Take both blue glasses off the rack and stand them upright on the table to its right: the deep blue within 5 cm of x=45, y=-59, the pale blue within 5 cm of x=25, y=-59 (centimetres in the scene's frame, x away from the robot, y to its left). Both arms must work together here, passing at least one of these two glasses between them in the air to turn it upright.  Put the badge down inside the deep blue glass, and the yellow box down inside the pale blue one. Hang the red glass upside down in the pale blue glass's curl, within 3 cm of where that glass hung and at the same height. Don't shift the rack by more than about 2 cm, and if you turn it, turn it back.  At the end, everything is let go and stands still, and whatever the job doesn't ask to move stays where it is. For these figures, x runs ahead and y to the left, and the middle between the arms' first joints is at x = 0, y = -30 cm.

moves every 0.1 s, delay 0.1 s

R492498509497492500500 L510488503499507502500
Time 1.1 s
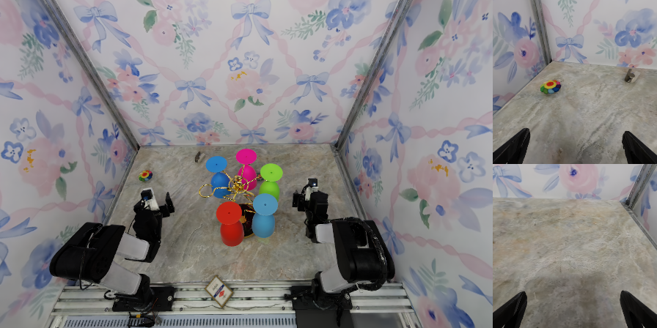C551 R564702372508542590600494494093 L403693363475517595597505524093

R484496518495485499500 L519475507498515504500
R466489535492472498485 L536452511498526506500
R453487545489461497485 L548440514496534509500
R447494550486456497481 L558442512490538511500
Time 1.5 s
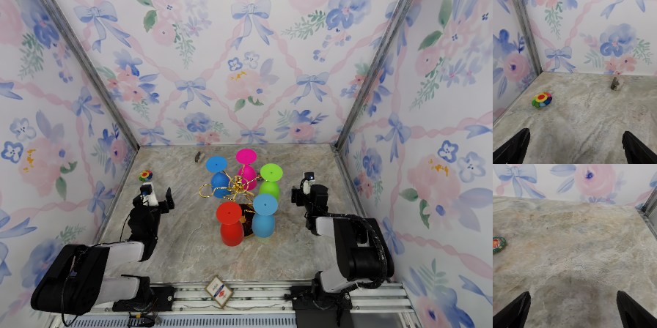C551 R558698380495545589599493509082 L408680365489512599599506511093

R447504547484454497488 L561454509484538513500
R448515529483457498494 L558460504480538513500
R448518512483460498500 L554459499480538512500
R444520493483464498500 L552451487483540511500
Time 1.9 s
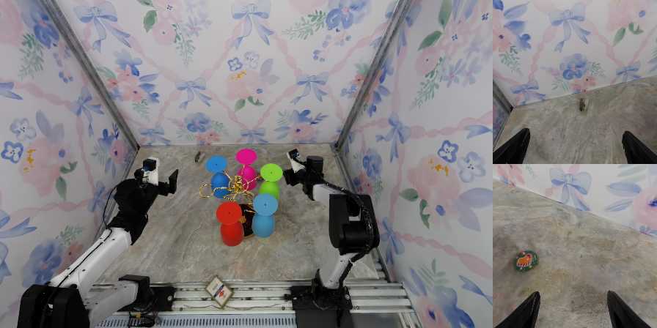C551 R544694399463554576587492548067 L423653371521515597596516477093

R439519486485467498500 L549447479485540510500
R443526486487474499500 L551455467485541509500
R454533491488481500500 L553461460484541509500
R471534497491489500500 L554480458483538508500
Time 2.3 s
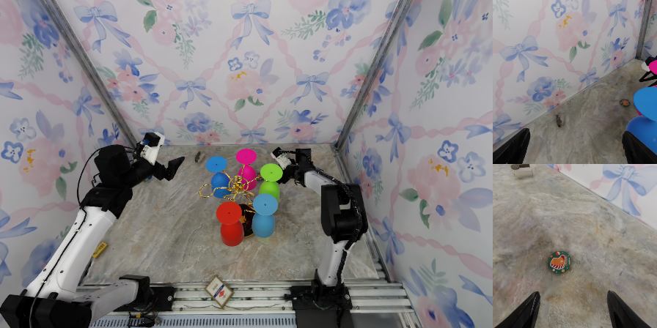C551 R528698399445562556570497572067 L438628368553524581579522442093

R481528502494494501500 L554493459483535508500
R488515502498496501500 L548517469483528506500
R491504503500497501500 L540529481483521505500
R493498504501497502500 L530532491486514504500
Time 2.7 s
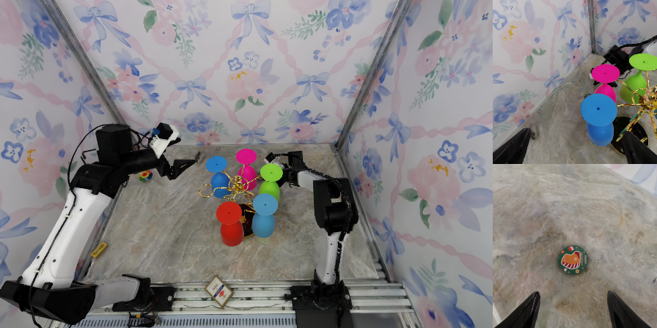C551 R523707398443567548566502575067 L453623360573537557555518418093

R493497504501498502500 L524526497489511503500
R493498503501498502500 L515511497495507501500
R494499502 L508500497499505500500
R494499502 L505493496501504499500
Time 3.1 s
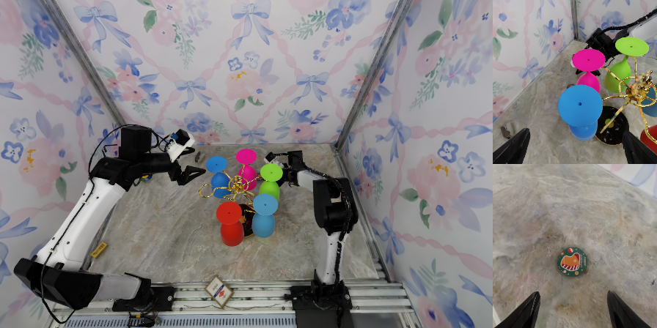C551 R523707399443566549566502575067 L459633359576547545547508412093

R496500501 L505492496502503499500
R497500500 L504493497502503499500
L504494497501503499500
L504494497501503499500
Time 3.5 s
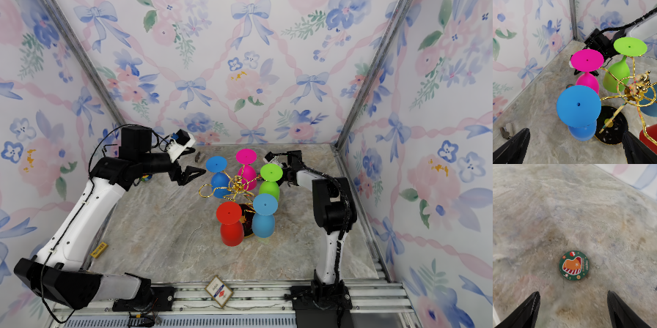C551 R522707399442565548565502576067 L460632359576547545546508412093

L503496498
L502500499
L501503500
L500502501
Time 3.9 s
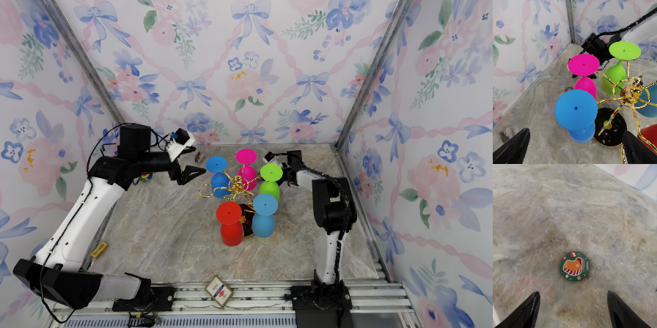C551 R522707399441565548565502576067 L460630358578545543544509411093

hold
hold
hold
hold
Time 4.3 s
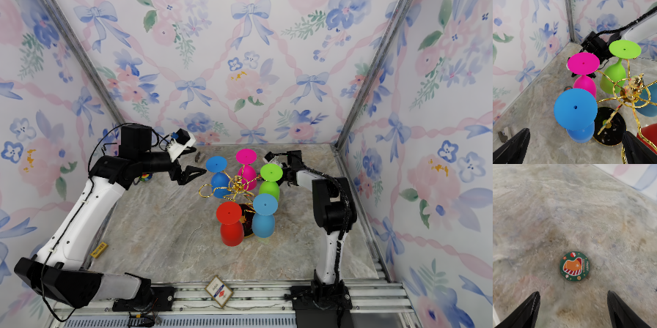C551 R522707399441565548565502576067 L461631358578546543544508411093

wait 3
R496508505500496499500 L507507507498501501500
R491516510500493499500 L515514513496503501500
R486523515500492500500 L522523517494504502500
R482527512499492500500 L524528518493505503500
R482524509500494500500 L522524514494504502495
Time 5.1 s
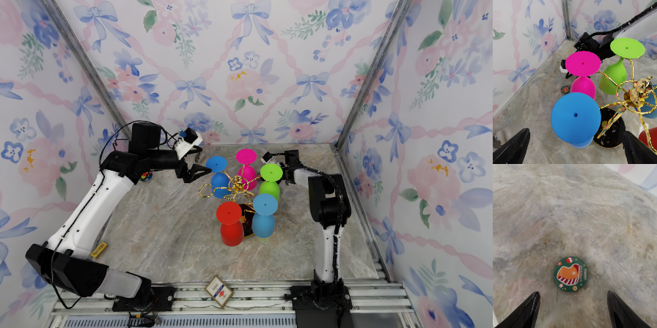C551 R519712403439566545561502579067 L465636362579549537541504409093

R483519509501496500500 L519518511496504502495
R487513509 L516514506497503501495
R490509510 L516513506497503501500
R494505509 L511510504
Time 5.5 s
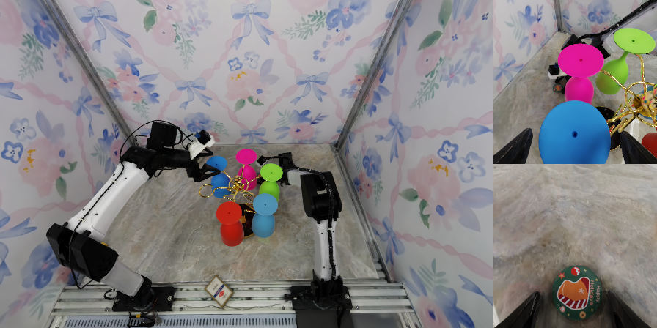C551 R514720405437566542558503582067 L472643365579553530536499407087

R496506505 L506505503
R498505502 L501501502
R500505500
R501505500
